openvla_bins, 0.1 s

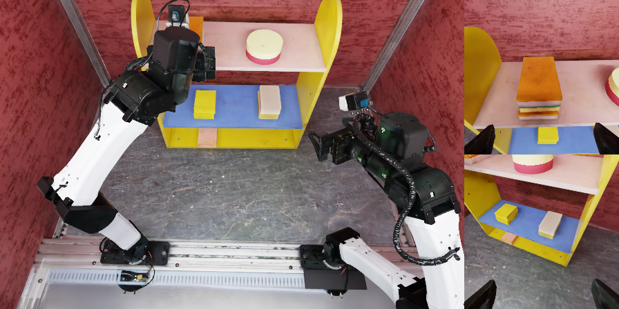R 228 -61 657, -38 -49 79, 91 -33 23, 90. L -106 -240 649, 1 -66 75, 100 3 2, 91. Camera 923, 2 -53 -85

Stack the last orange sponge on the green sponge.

128 128 128 128 128 128 255 128 130 126 128 128 128 254
